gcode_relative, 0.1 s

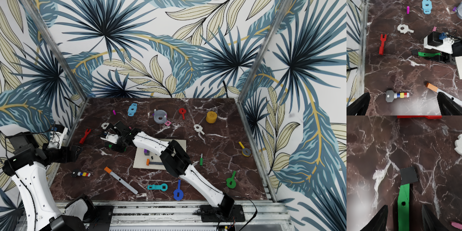R 341 261 29, 14 65 -75, 98 -19 2, 49. L 221 382 223, 63 -7 -77, -9 -100 2, 92. Camera -113 -65 890, 62 -1 -79, -1 -100 1

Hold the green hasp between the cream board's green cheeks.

T1 G91 G1 X0.4 Y0.1 Z0.5 A0.0 B0.0 C0.0 S49.6
